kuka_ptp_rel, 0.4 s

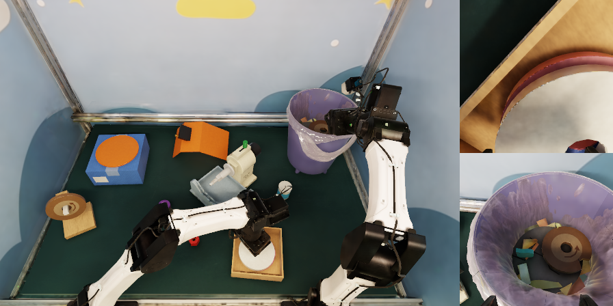R joints -15 94 104 -46 -20 -13, 455 -373 352, 83 11 -55, 13 -99 0, 54. L joints -65 136 117 -67 -1 -16, 199 -126 40, 4 -5 -100, -77 -64 0, 60. Camera -133 -43 882, 64 -2 -76, 0 -100 2

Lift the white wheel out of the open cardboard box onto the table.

R: PTP_REL {A1 -4.70, A2 -7.14, A3 -7.88, A4 -5.50, A5 -11.38, A6 -11.89}
R: GRIP(48.1)
L: PTP_REL {A1 0.01, A2 0.04, A3 0.13, A4 0.01, A5 0.00, A6 0.03}
L: GRIP(61.7)
